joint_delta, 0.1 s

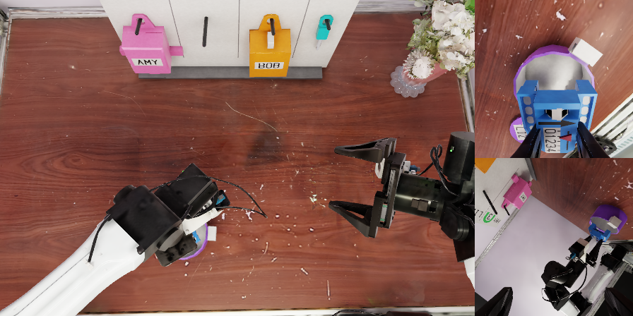R joints -2 70 58 -46 -62 87, 274 -172 247, 31 86 -40, -82 3 -57, 90. L joints -44 92 72 -71 0 17, 199 116 113, -2 1 -100, -88 -48 1, 33. Camera 159 2 859, 24 -1 -97, -2 -100 1

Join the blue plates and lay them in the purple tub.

R500500500500500500501 L504504495515499523467
